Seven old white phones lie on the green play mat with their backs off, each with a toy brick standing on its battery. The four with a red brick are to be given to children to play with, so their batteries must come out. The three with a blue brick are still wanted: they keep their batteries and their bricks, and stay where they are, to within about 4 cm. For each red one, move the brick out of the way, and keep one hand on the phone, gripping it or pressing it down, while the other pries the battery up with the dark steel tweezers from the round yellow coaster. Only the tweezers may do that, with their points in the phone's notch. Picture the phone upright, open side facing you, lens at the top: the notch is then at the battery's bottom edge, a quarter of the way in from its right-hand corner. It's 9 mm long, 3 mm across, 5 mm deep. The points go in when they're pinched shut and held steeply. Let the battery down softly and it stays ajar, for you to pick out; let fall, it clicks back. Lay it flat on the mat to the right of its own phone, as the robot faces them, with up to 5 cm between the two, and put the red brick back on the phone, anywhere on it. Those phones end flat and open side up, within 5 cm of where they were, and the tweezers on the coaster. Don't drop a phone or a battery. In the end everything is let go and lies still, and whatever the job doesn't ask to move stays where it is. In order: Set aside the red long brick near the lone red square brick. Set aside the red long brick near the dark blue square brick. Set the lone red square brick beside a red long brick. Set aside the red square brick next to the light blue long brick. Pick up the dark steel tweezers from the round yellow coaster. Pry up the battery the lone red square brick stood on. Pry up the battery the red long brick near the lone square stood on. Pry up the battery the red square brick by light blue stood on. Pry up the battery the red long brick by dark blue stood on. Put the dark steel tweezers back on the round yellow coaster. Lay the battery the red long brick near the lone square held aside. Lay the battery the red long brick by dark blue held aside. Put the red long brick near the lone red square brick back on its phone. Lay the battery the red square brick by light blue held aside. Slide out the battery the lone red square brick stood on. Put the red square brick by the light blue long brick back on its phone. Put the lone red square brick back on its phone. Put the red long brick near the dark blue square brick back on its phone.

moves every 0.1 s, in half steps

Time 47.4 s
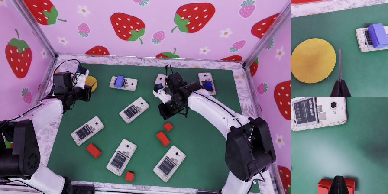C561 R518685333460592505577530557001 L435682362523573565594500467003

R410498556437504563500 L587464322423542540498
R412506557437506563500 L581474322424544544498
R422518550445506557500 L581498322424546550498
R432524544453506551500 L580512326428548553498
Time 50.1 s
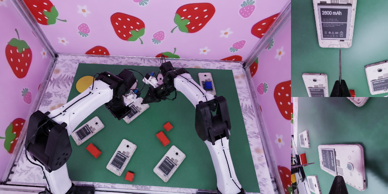C561 R499692350426565482556574538000 L472680326497600497565500424003

R507548511504500499500 L524520518506504495498
R510558509 L523524515505504497498
R512560502 L514516508502502499498
R514558494499500498500 L506510502500500500498
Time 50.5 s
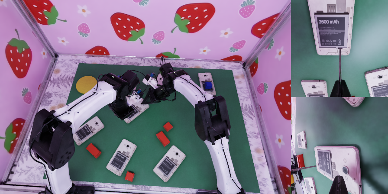C561 R499695350426565483555573539000 L475683327498600498564500423003

R512548495 L500506500
R511538499 L500506500
R510530503 L500506500
R510530503 L500506500
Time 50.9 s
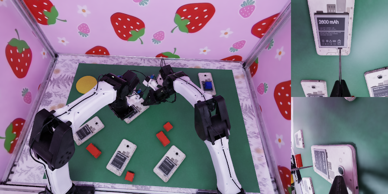C561 R499697349426565483556573539000 L475683327498600498564500423003

R510530501 L499506502
R510528501 L500506500
R508528500 L499504502
R506522500
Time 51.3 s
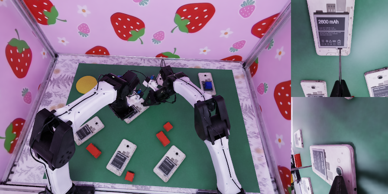C561 R499698349426565483555574539000 L475683327497600498564500423003

R506520500
R506520500
R506520500
R506520500
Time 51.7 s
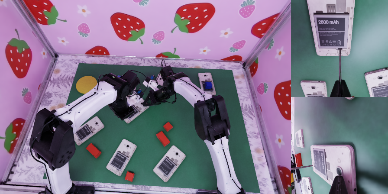C561 R499698349425563482553575540000 L475683328497600498564500423003

R506518500498500493500
R504518499498500493500
R504516499498500493500
R506516500500502494500
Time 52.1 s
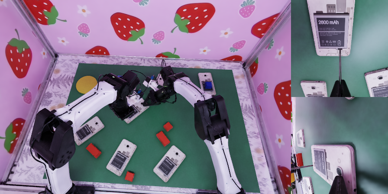C561 R499698349424562482553575539000 L476683328498600498564500423003

R508516500500502492500
R506516500500502492500
R508516500500502492500
R508516500500502492500
R508516502500502492500
R508516500500502492500
R508516500500502492500 L499512498498502501498
R508516500500502492500 L499522496494502505498
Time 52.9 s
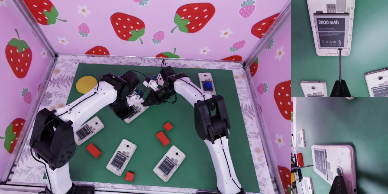C561 R499698349424562482552576539000 L476684328497600498564500423003

R508516500500502492500 L499522496495502503498
R508516500501502490500 L497516497
R508516500501502490500 L495504494
R508516500501502490500 L497504495
R510516503501502490500 L497504495
R510516503501502490500 L497504495
R510516503501502490500 L497504495
R508516502501502490500 L497504495
R508516500501502490500 L497504495
R510516503501502490500 L497504495
R510516503501502490500 L497504495
R510516503501502490500 L497504495
R510516503501502490500 L497504497
R510520501501502490500 L507504506501500496498
R513526500501502490500 L518506516507500490498
R513526500501502490500 L514498515514500481498
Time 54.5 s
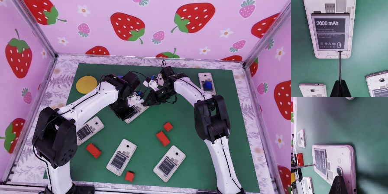C561 R499698349423561482552576539000 L476686328497600497564500423003

R511524499501502490500 L511492514518500474498
R513524500500502487500 L511494514522502469498
R513524500500502487500 L512494516524502468498
R513524500500502487500 L512494514526502468498
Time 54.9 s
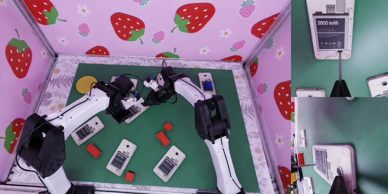C561 R499698349422560482551577539000 L474687327508600506563499423003

R513524500500502487500 L512494514526502468498
R513524500500502487500 L512492514526500470498
R513524500500502487500 L512492514526500470498
R513524500500502487500 L511492512526502470498
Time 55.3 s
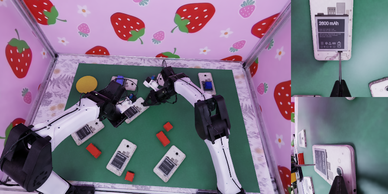C561 R499698349422560482551577539000 L473688325519597516564500423003

R513524500500502487500 L509492511526502470498
R511526499500502487500 L509492511525502472498
R511524499500502487500 L509490511525502472498
R511526499500502487500 L509490511525502472498
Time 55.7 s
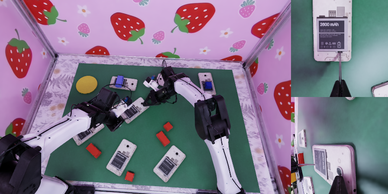C561 R499698349422560482551577539000 L472690324530592525564500423003

R513524500500502487500 L509490511525502472498
R513524500500502487500 L509488511525502472498
R513524500500502487500 L509486511527502473498
R513526500500502487500 L510486509527502473498
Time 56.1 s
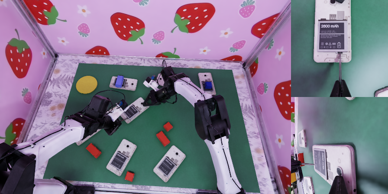C561 R499698349422560482551577539000 L471692324541585535564501423003

R513524500500502487500 L508486509525504472498
R513524500500502487500 L507486506522502475498
R511526499500502487500 L503488503519502479498
R511526499500502487500 L502490501514500481498
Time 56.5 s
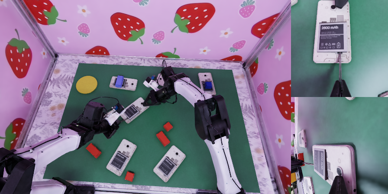C561 R499698349422560482551577539000 L470694323549576542564501423003

R511524499500502487500 L501492498509500484498
R513524500500502487500 L499494496503498489498
R513526500500502487500 L498498491500498492498
R513524500500502487500 L498498491
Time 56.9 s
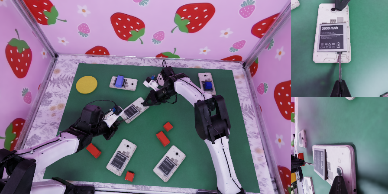C561 R499698349422560482551577539000 L470694323552572545564501423003

R513524500500502487500 L498498491
R513524500500502487500 L491502481492500500498
R511526499500502487500 L484504470488502505498
R511524499500502487500 L478502462486502506498
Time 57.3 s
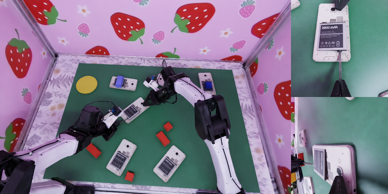C561 R499698349422560482551577539000 L469694322553572545564501423003

R511524499500502487500 L477498460483502507498
R510504503500502487500 L480484475488500505498
R505484504500502487500 L486472490494498505498
R502468507500502487500 L492474500
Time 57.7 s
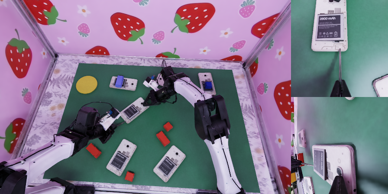C561 R499698349423561481551577539000 L467693318551575541564499423003

R500452508502502488500 L496474505
R498452506500502492500 L502472513
R496454499 L506464523509498497498
R491456495 L506464523509498497498
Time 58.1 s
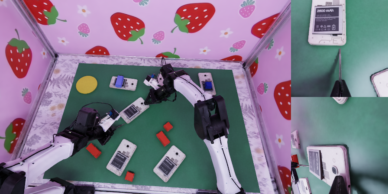C561 R501698351428568483558571539000 L465695316549578538564497423003

R489454495498500508500 L506464523509498497498
R487454494498500508500 L506466523509498497498
R487454496498500508500 L508470521510500495498
R489454497500500508500 L506480516507500496498
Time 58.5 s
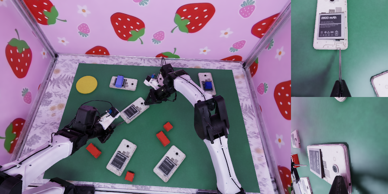C561 R501697351429568482559571538000 L466691318549577540565499424003

R488458498502500509500 L503490509
R488464498502500509500 L503494505
R490466499502500507500 L503494505
R493470502503500505500 L503494505
